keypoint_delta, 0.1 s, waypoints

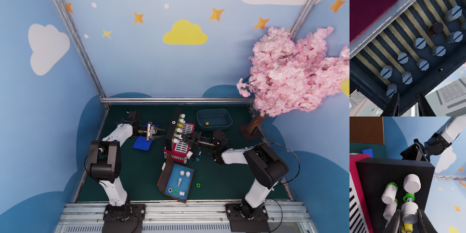R 54 707 450, -96 0 27, -1 -100 -6, 24. L -53 696 473, 99 14 0, 9 -63 77, 27. Camera 903, 1 76 65, 100 -1 0

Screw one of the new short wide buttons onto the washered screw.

R496499504503474506500525496 L507503508501506493500499498
